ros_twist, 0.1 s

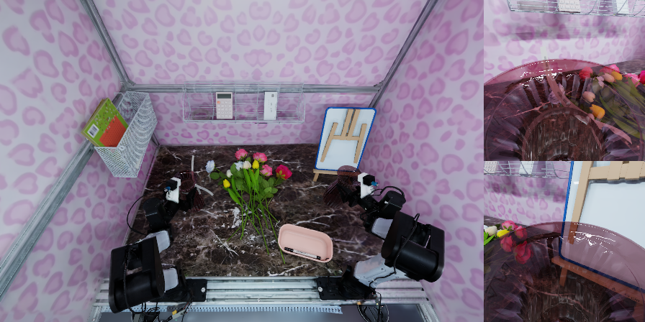R 360 -370 163, 90 41 -13, 41 -91 0, 69. L 349 300 164, 92 -37 -13, -37 -93 1, 71. Camera -103 68 885, 63 0 -77, -1 -100 -1

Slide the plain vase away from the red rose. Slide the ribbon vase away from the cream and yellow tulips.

right_twist: {linear: {x: 0.005, y: -0.012, z: 0.010}, angular: {x: -0.07, y: -0.06, z: -0.04}}
right_gripper: {position: 0.058}
left_twist: {linear: {x: 0.000, y: 0.000, z: 0.000}, angular: {x: 0.00, y: 0.00, z: 0.00}}
left_gripper: {position: 0.060}
